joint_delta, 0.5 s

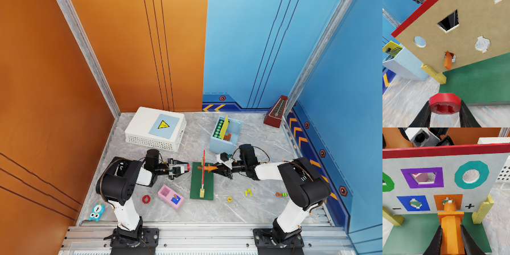R joints 20 101 38 21 -60 -36, 283 -47 90, 7 94 -34, 100 -8 -1, 24. L joints -12 103 29 42 62 62, 295 92 80, 22 -94 -25, -84 -5 -54, 37. Camera -127 61 900, 64 0 -77, 0 -100 0

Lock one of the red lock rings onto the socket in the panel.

R500500500500500500476 L516539549487613642463
